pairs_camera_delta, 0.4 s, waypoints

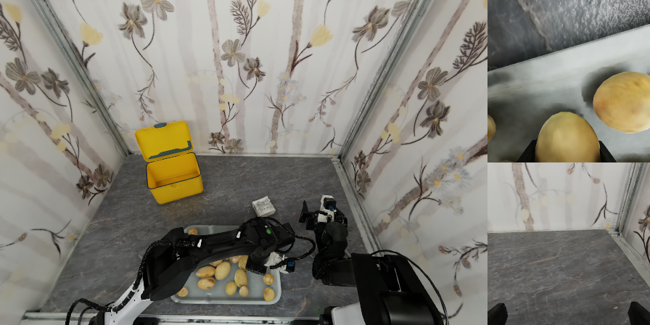R 277 161 771, 11 -62 78, 99 8 -8, 95. L 49 360 733, -2 69 73, -29 69 -66, 44. Camera 803, 1 -68 -73

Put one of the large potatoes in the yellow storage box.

R: position x=+0 y=+0 z=+0 | L: position x=+0 y=-10 z=-10 rotation rx=+0.1 ry=+0.0 rz=-0.2 grip=-5
